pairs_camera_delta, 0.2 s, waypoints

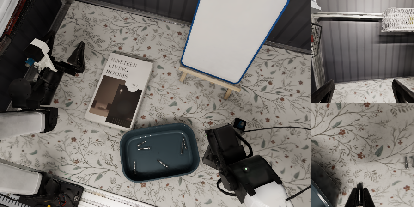R 198 153 647, 15 4 99, 91 39 -15, 8. L -256 -182 610, 38 -92 4, 92 38 -10, 90. Camera 750, 0 -32 -95

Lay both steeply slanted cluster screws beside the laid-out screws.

R: position x=+61 y=+3 z=-1 rotation rx=+3.0 ry=-2.5 rz=-7.0 grip=-5 | L: position x=+0 y=+0 z=+0
